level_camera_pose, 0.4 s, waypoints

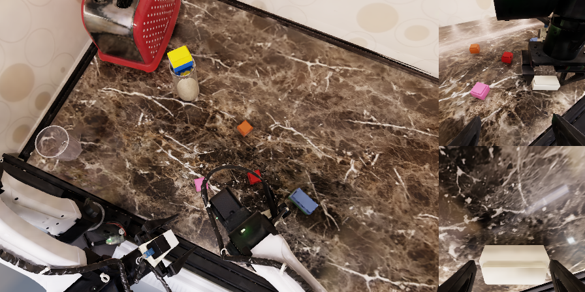R 55 748 -32, 0 100 0, 52 0 -85, 82. L -88 670 -32, 77 38 52, 56 1 -83, 77. Camera 771, -1 97 25, 100 1 0
R514687242500600500552500415082 L478667242577538552556501417077

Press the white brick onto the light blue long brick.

R514687242500600499552499415042
